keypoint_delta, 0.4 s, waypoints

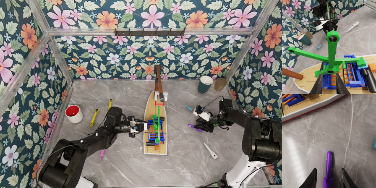R 327 852 465, -63 74 25, 44 7 90, 41. L 29 741 397, 94 27 22, 5 52 -85, 24. Camera 900, 0 78 63, 100 0 0

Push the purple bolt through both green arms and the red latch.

R538509456496494527510486530 L477503496493517508488518519
